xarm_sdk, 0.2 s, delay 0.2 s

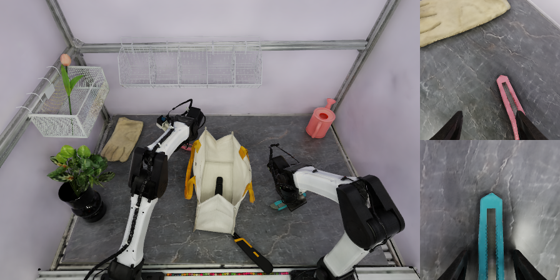R 279 -264 14, 14 -33 -93, -92 -40 0, 52. L 528 224 70, 39 54 -75, 80 -60 -2, 61. Camera -115 59 866, 63 -1 -77, -1 -100 0
right.set_servo_cartesian([278.5, -263.6, 14.2, 180.0, -21.0, -66.2])
right.set_gripper_position(478)
left.set_servo_cartesian([527.6, 223.8, 69.7, -178.5, -41.3, 51.8])
left.set_gripper_position(564)

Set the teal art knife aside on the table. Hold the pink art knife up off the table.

right.set_servo_cartesian([275.9, -262.5, 11.3, 179.9, -20.2, -66.0])
right.set_gripper_position(485)
left.set_servo_cartesian([550.9, 222.4, 50.0, -178.5, -33.6, 48.3])
left.set_gripper_position(569)
